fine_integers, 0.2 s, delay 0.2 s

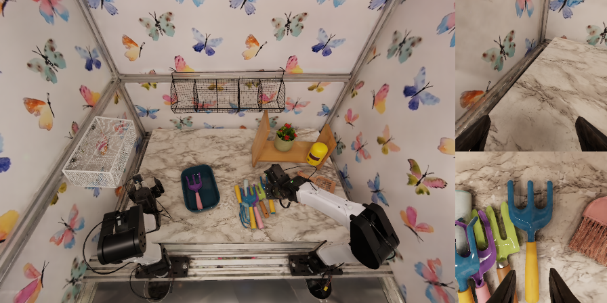R 284 -168 95, 42 0 -91, 3 -100 1, 35. L 325 425 101, 85 43 -30, 45 -89 2, 93. Camera -110 51 902, 62 -1 -79, -1 -100 0
28359,-16837,9501,30636,427,6735,3536,32544,42533,10121,-22711,-5607,-16748,9320

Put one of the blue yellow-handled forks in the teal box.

28417,-16798,8049,30686,689,6945,3582,32541,42516,10127,-22712,-5626,-16764,9320
